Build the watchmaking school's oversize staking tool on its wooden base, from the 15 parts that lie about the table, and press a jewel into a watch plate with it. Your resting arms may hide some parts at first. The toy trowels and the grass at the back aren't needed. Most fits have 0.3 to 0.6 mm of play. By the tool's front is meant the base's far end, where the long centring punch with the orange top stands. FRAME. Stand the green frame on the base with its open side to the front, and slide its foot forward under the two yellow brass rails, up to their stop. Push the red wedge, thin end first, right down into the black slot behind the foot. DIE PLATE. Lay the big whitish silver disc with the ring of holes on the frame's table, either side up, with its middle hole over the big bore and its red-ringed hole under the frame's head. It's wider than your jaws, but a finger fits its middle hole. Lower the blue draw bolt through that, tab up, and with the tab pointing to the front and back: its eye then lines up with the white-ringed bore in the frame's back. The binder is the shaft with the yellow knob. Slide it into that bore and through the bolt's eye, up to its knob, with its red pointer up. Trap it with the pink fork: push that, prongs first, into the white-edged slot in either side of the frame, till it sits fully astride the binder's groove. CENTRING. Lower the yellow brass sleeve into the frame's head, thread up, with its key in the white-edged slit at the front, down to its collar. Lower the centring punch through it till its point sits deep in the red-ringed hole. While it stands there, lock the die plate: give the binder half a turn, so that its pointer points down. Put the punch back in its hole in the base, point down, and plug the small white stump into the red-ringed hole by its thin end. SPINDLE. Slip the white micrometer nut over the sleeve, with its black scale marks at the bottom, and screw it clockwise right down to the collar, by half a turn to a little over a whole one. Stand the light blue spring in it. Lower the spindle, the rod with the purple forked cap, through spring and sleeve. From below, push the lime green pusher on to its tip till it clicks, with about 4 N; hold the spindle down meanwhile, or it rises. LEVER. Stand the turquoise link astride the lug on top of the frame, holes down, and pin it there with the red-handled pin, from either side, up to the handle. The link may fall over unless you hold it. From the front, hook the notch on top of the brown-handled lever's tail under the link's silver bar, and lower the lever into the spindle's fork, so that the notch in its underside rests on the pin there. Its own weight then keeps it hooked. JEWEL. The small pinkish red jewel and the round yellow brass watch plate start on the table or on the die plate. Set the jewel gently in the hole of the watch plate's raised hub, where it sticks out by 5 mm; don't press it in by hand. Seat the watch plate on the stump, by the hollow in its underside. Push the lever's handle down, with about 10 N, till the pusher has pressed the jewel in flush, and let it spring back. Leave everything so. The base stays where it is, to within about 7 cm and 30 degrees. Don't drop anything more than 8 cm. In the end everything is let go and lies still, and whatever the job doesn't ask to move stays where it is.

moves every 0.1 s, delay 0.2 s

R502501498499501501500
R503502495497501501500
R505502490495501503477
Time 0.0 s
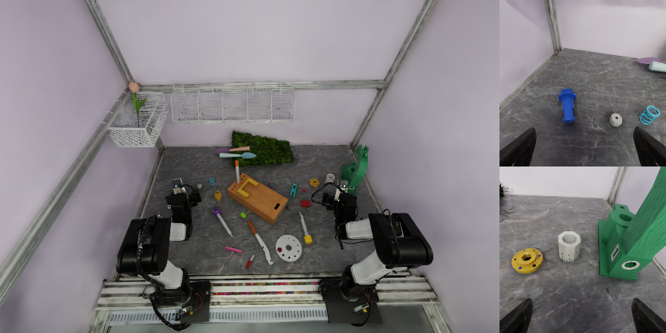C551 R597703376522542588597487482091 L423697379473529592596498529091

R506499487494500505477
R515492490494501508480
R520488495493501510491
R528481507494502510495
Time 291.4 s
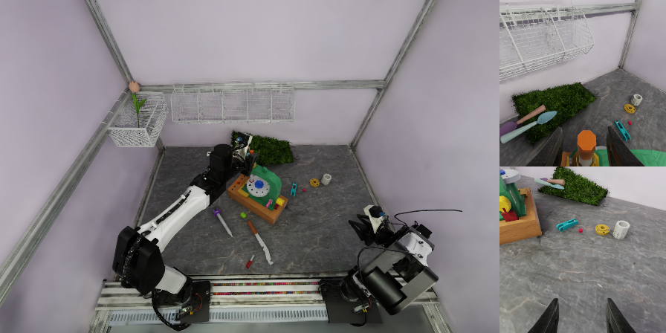C551 R599688336449542575583499556042 L503642384556524579582499443040

L500502500499501500490
L500503500499500500490
L500503500499500500490
L500502500499500500490
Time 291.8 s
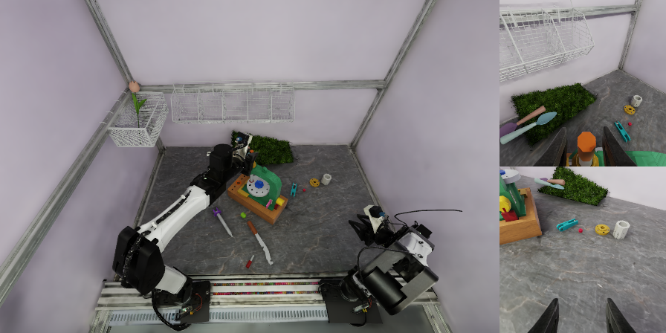C551 R599688336449542575583499556042 L503642384556524579582499443027

L499502500499500500490
L499502500500500500490
L500502500500500501492
L500502499500500501493
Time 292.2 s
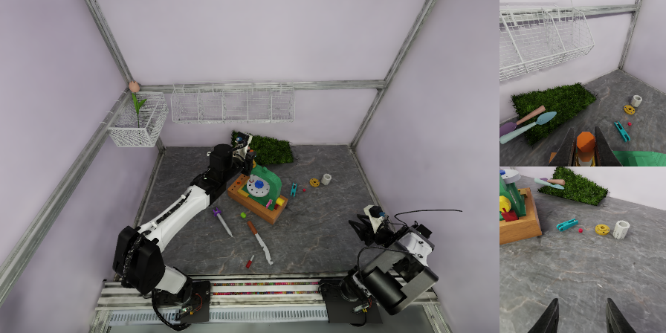C551 R599688336449542575583499556042 L503642384556524579582498442014

L500502500500500501495
L499502500500500501495
L499502500500500500505
hold
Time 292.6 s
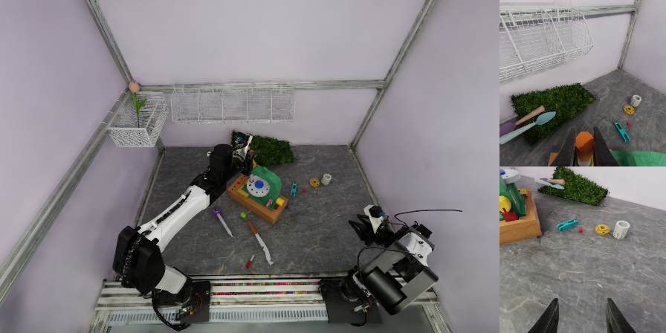C551 R599688336449542575583499556042 L503642384556524579582498442014

hold
hold
hold
hold
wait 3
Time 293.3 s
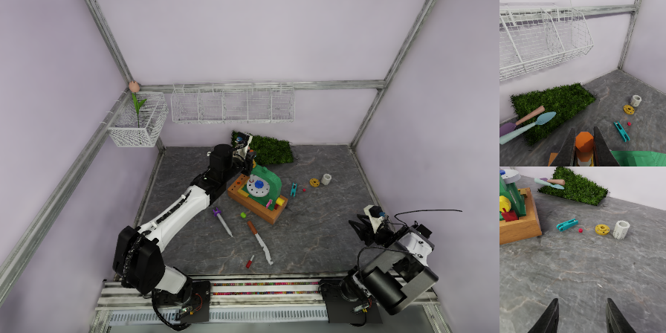C551 R599688336449542575583499556042 L503642384556524579582498442014

hold
hold
hold
hold
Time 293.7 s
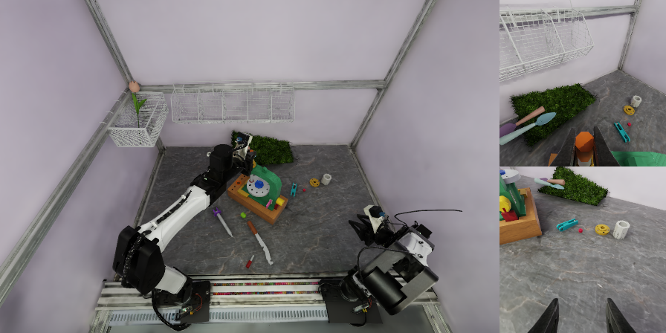C551 R599688336449542575583499556042 L503642384556523579582498442014

L500500499
hold
L500497499
L499495499
L499490499498500501500
L499486499
L499479498497500501500
L499472498
L499466498
L498459497
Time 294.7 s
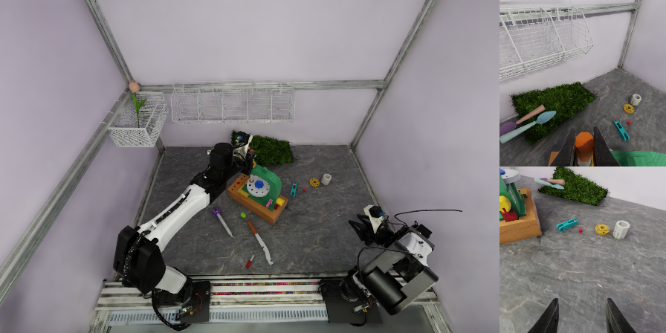C551 R599688336449542575583499556042 L503641384556527578582498442014

L498451497503500498500
L498443497505500497500
L499443498506500496500
L499451498504500497500
